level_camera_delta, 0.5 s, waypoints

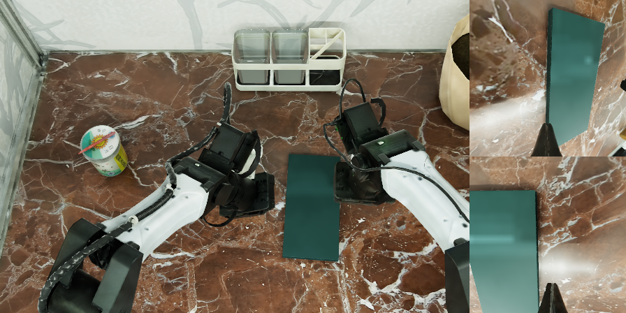R 143 985 398, -8 98 16, 99 9 -8, 0. L -14 989 384, 50 86 12, 86 -50 -6, 0. Camera 1043, -7 90 44, 100 8 0

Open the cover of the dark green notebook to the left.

R499537491500504500500 L505529495500503502501
